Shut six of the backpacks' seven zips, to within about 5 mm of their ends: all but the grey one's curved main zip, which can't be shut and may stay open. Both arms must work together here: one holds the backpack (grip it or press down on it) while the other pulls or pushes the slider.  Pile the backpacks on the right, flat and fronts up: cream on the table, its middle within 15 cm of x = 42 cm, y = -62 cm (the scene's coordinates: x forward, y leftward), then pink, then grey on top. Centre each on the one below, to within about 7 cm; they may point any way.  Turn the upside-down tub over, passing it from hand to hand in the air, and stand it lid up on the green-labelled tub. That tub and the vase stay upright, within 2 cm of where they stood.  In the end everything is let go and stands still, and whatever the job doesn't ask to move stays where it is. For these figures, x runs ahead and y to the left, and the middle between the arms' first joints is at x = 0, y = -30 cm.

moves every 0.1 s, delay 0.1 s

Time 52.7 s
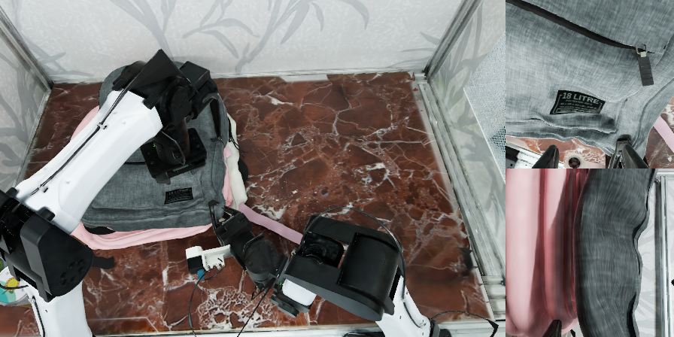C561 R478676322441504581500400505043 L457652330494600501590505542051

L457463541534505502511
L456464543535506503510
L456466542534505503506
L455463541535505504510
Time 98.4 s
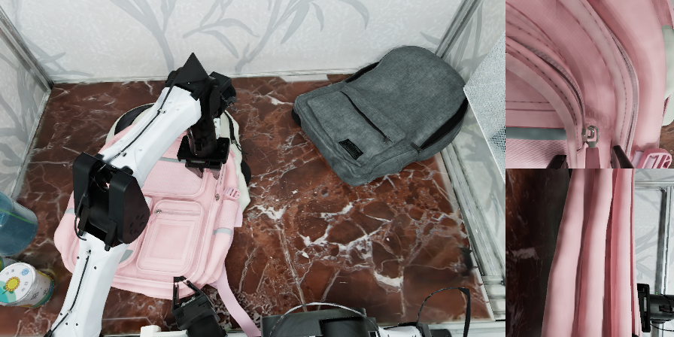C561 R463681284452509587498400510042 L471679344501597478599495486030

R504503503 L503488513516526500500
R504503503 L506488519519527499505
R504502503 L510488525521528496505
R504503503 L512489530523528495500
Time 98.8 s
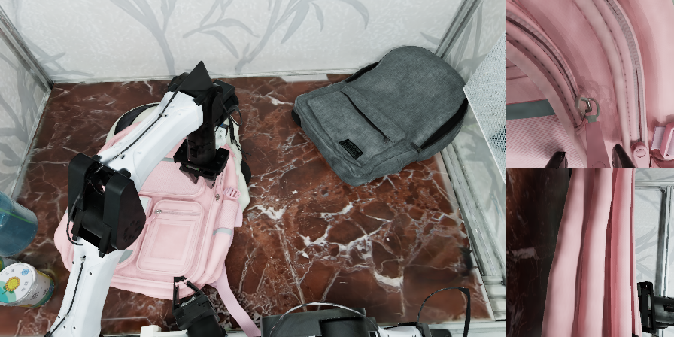C561 R463681284452509587498400510042 L469678339492597477592499462034

R504502503 L514488534525528493500
R504503503 L516488536526528493500
R504503503 L517488537526528492500
R504502503 L518487539527528492505
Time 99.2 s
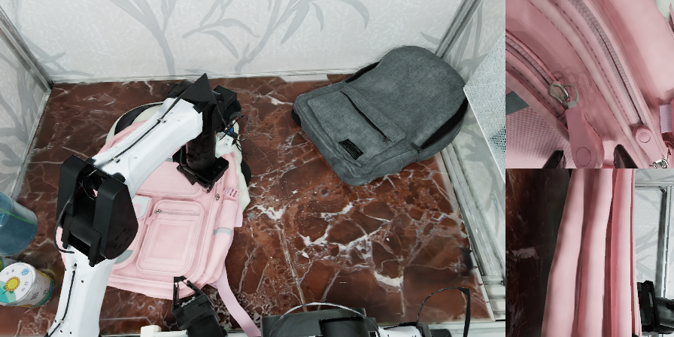C561 R463681284452509587498400510042 L469678337487598484579500439034

R504502503 L519487539527528492505
R504502503 L519487539527528492500
R504502503 L520487538526529492500
R504502503 L519486538526529493500
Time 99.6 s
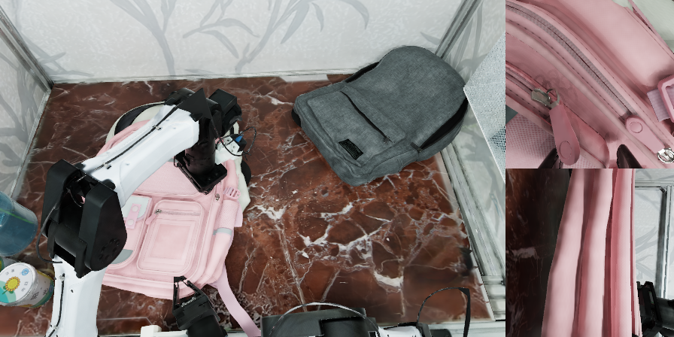C561 R463681284452509587498400510042 L469678338488599495561504420039

R503502503 L518486538525528493500
R503502503 L517486537525528494500
R503502503 L517486537525528494500
R503502503 L517485536526528494505
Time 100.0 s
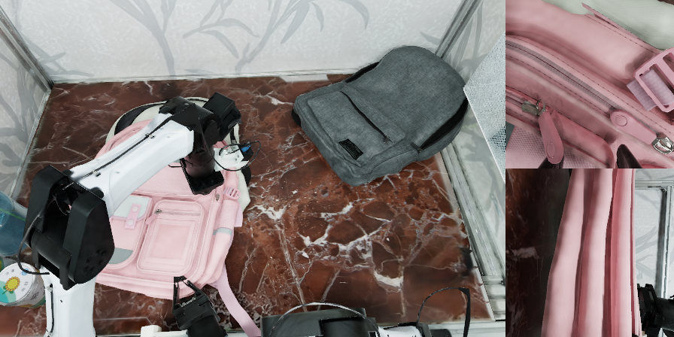C561 R463681284452509587498400510042 L470677338490599505537508407039

R503502503 L516485536526528494505
R503502503 L517485535525528494505
R503502503 L516486534524528495500
R503502503 L516486534523525495500
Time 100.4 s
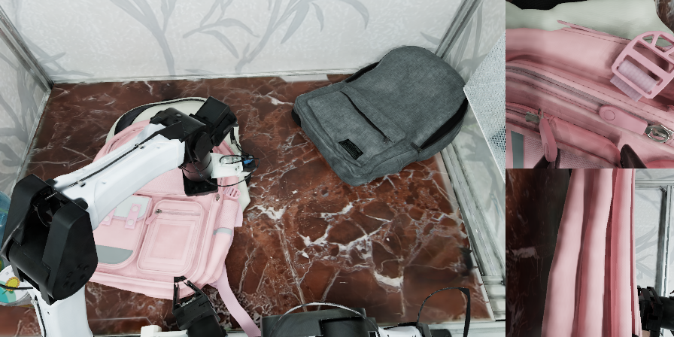C561 R463681284452509587498400510042 L471676338494599515512516402045

R503502503 L517486533522522494500
R503502503 L517486534519515493495
R503502503 L518484535518510493495
R503502503 L518484534517506492492
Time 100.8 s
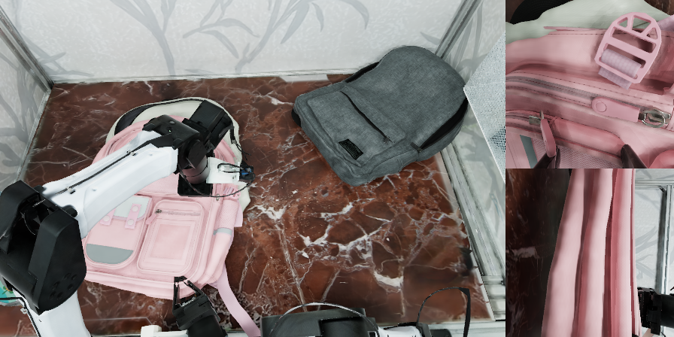C561 R463681284452509587498400510042 L470676338495598520495519402041

R503502503 L518485534516503491492
R503502503 L518485533516501491492
R503502503 L518485533516500490492
R503502503 L519485533516500490492
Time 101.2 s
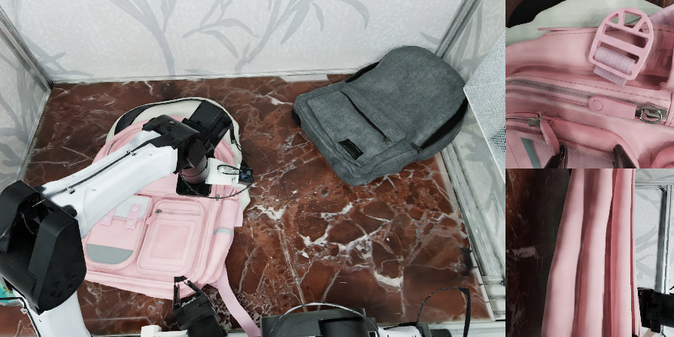C561 R463681284452509587498400510042 L470676338495598520491519402030

R503502503 L519485533516499490492
R503502503 L518485532516499490493
R503502503 L518485530515499491495
R502502503 L517486527514500491500
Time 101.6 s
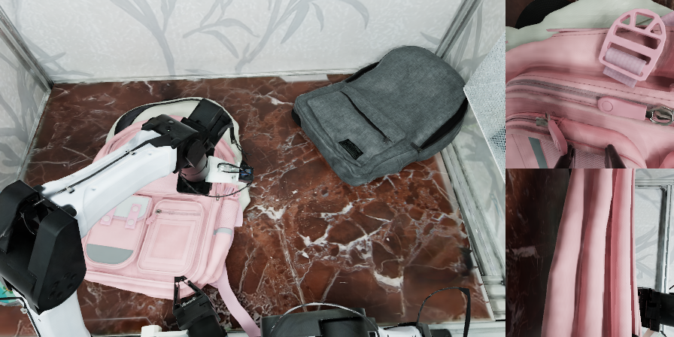C561 R463681284452509587498400510042 L471676340496597523492522403020

R502502503 L516487524512500492500
R502502503 L515488520510500493500
R502502503 L514489517509501493500
R502502503 L513490514508501494500
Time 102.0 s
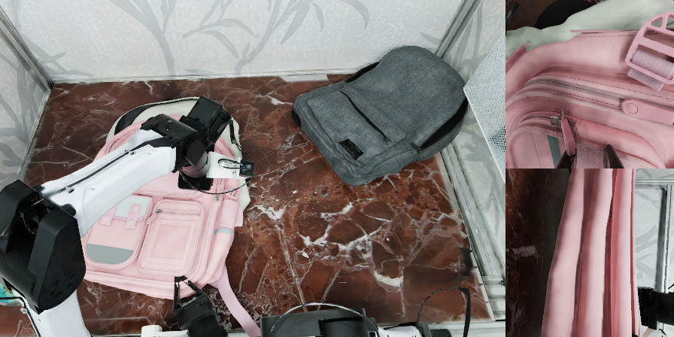C561 R464681284453509588498400510042 L471675343497596528493528404019

R502502502 L512491512507501494500
R502502502 L510492508505501495495
R501502502 L508494504503501496495
R501502502 L502498498500501499492
